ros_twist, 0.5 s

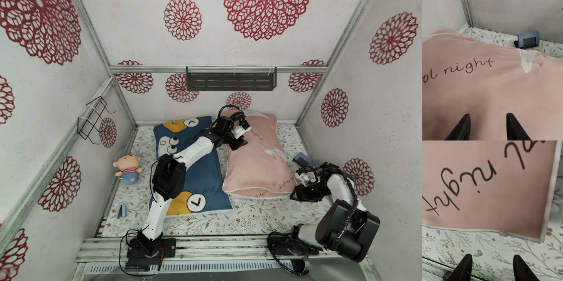R 185 -353 82, 15 31 -94, 3 -95 -31, 43. L 448 -122 197, 34 -80 -50, -93 -36 -6, 38. Camera -135 61 882, 65 -2 -76, -2 -100 1

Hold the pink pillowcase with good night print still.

right_twist: {linear: {x: 0.000, y: 0.000, z: 0.000}, angular: {x: 0.00, y: 0.00, z: 0.00}}
right_gripper: {position: 0.042}
left_twist: {linear: {x: 0.009, y: -0.004, z: 0.000}, angular: {x: -0.01, y: 0.00, z: 0.00}}
left_gripper: {position: 0.038}
